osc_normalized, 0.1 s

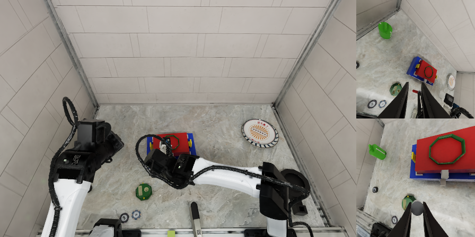R 243 135 158, 53 34 -78, 15 -94 -31, 20. L 264 287 302, 72 -4 -69, 44 -74 51, 24. Camera -122 66 886, 65 -1 -76, -1 -100 1

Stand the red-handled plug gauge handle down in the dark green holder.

[-0.055, 0.050, -0.023, -0.049, -0.033, 0.017, 0.72, 0.007, 0.055, 0.023, 0.022, 0.002, 0.022, 0.46]
